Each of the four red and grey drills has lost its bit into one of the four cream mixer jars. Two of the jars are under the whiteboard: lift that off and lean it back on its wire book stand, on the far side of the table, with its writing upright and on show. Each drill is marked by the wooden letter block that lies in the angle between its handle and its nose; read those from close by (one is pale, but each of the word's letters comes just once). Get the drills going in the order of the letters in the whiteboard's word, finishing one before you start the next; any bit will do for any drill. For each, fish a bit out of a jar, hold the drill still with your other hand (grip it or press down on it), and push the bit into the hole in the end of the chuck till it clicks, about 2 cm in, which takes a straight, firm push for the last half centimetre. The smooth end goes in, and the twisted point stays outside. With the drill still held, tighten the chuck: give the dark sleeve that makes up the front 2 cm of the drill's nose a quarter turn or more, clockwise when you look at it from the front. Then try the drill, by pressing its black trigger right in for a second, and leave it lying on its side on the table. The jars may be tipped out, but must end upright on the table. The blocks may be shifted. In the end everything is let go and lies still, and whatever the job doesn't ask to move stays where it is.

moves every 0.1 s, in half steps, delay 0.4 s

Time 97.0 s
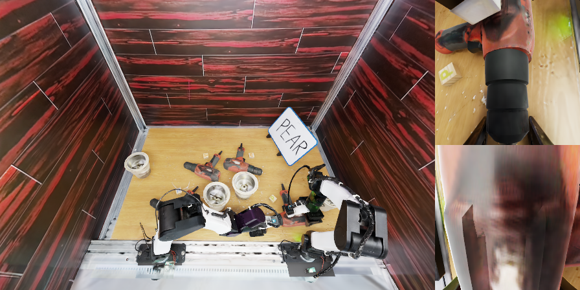C551 R599720319491598480488519598068 L555717315571564529513528405039

L500496500
R500500500 L500496500498500501532
L500496500498500501532
L501498496494502500522
L499502490490504501500
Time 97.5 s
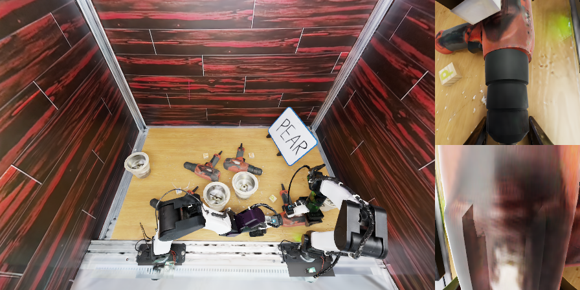C551 R599720319491598480488519598068 L555717315572563529513528405039

L500504485477504501500
L498506482465506501500
L499502484456508499500
L499498492449508497500
L504490492446508494500
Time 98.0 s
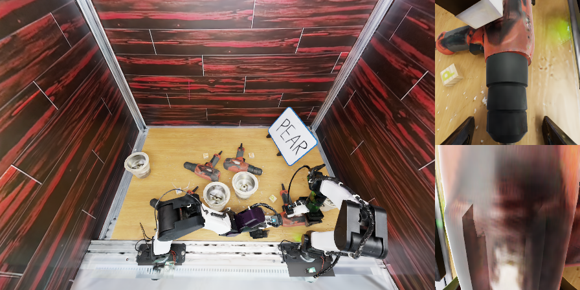C551 R599720318491598480489519598068 L556716314573563528514526405069

L508486487445508492500
L509490482446510494500
L507494483444510495500
L504502486444510497500
L501512489445510499500
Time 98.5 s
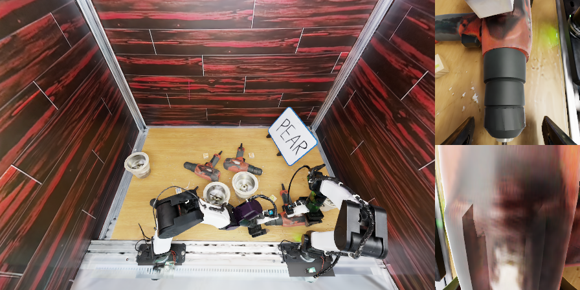C551 R599720318491598480489519598068 L555717314575566511514502401069

L499524492454508502500
L498532492464506505500
L498528492475506506500
L500520494482506504500
L501516496489506504500
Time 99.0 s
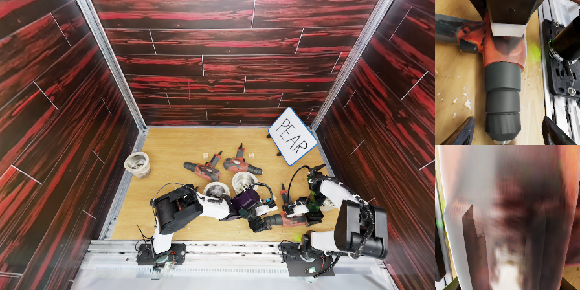C551 R599720318491598480489519598068 L556713314579560492511473404069

L501516497491506505500
L500518500493504504500
L500518500493504504500
L497520499494504506500
L497514497495502506500
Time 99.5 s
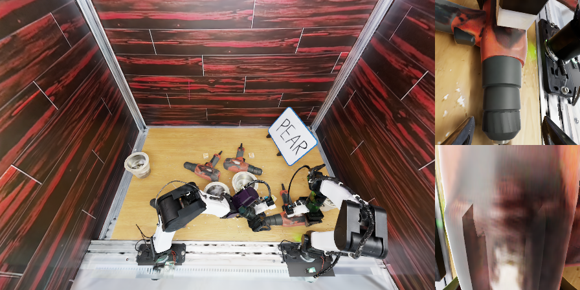C551 R599720318491598480489519598068 L556714314579559485511463408069

L499506498
hold
hold
hold
L501500502
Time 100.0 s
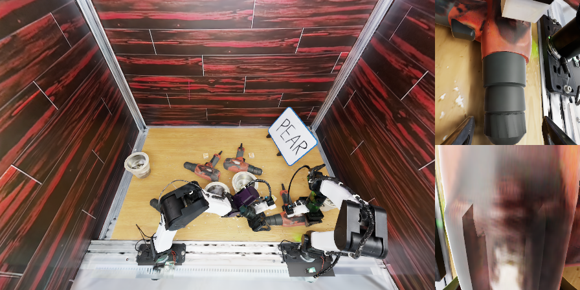C551 R599720318491598480489519598068 L556716314578560482510460409069

L499500504
L500500506
L499500509
L499500509
L499502504
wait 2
L500502500502500499460
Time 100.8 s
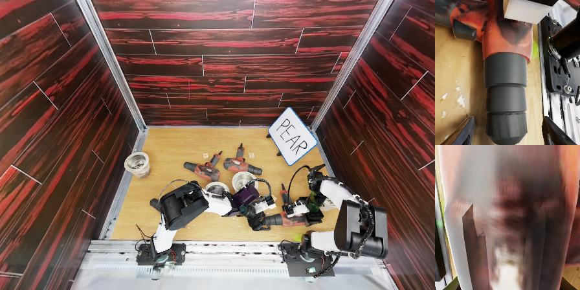C551 R599720318491598480489519598068 L556716314578561482511460409069

L500500500501500497460
L500502500501500497474
L498502501502500499488
L498502501502500499488
L498502501502500499488
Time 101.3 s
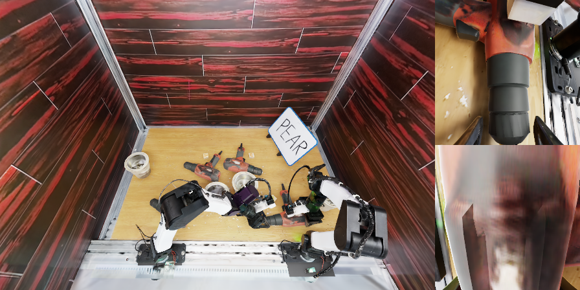C551 R599720318491598480489519598068 L556716315578561482511459409045

L499502504508500499490
L499504509513498500490
L499506511526496502490
L500506513537496505490
L499504515550494505490
L497502518559492506490
L498500520563492507490
L498500520563492507490
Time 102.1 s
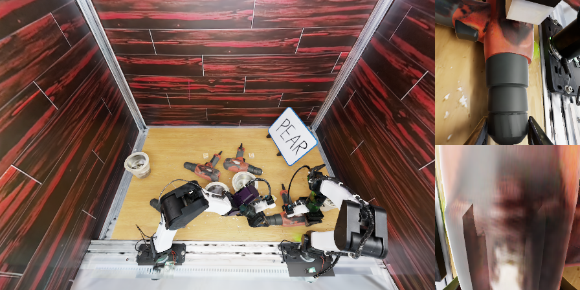C551 R599720318491598480490519598068 L556716315578561483510461408039

L498498520561492508490
L498496520561490508490
L499496517559492506490
L499496515557492507490
L499498509545494504490
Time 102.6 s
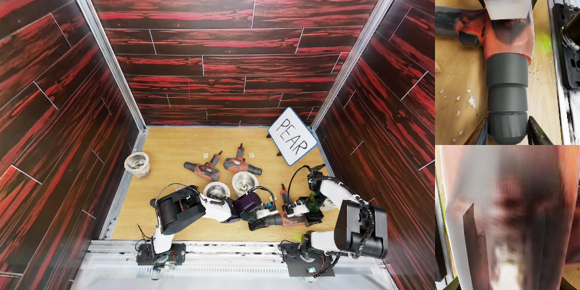C551 R599720318491597480490519598068 L556716315576565502512489401039

L499500503535494504490
L499500503522496503490
L499500503513496502490
L499500503506496500490
hold
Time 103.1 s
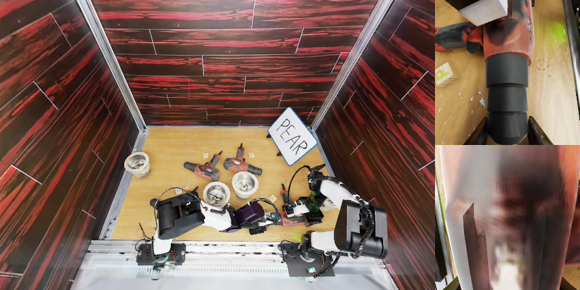C551 R599720318490597480490519598068 L556717315573564523513521403039

hold
hold
L498500501502496499532
R500500500500500500490 L498500501502498499532
L499502496496500499522
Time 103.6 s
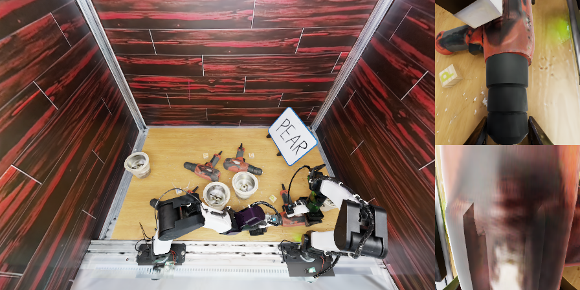C551 R599720318490597480490519598068 L556717315572564527513526404039

L497506490487502500500
L498506486475504500500
L496506482462504499500
L496502482453506498500
L496496489446506496500
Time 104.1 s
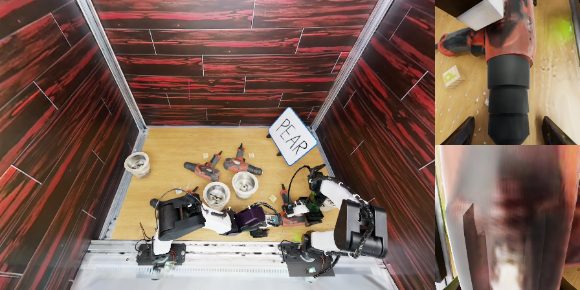C551 R599720318490597480490519598068 L556716315572562529514529405069

L501488489444506495500
L508480487443506493500
L509482482441508492500
L507488481441508492500
L501496485442508495500
